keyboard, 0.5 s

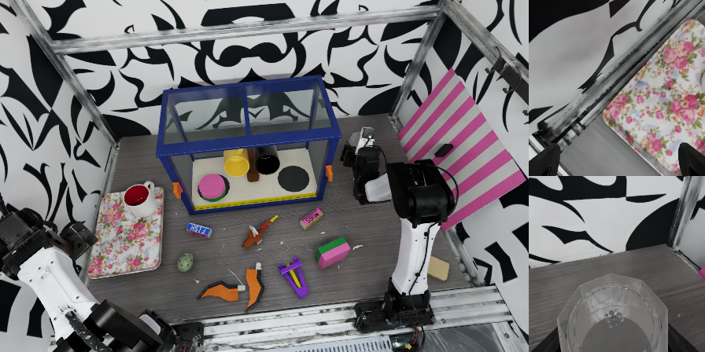R 309 802 661, 15 26 95, 99 1 -16, 74. L -515 708 249, -38 87 31, 63 0 78, 94. Camera 889, -2 83 56, 100 3 0

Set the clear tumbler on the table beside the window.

R> a1 f7 k1 x41
